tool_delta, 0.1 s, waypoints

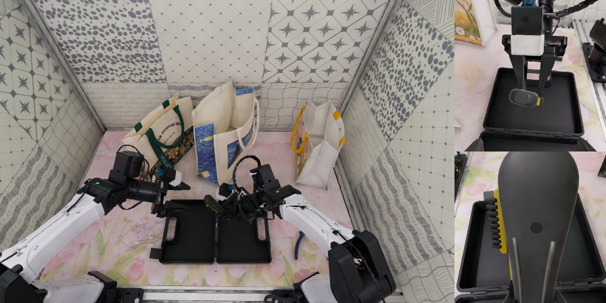R -19 730 344, -83 56 1, 7 9 99, 26. L -131 638 344, 91 41 3, 5 -3 -100, 69. Camera 885, -1 77 63, 100 1 0

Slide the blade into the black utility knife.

R521495499502509490474 L503502503495503504501
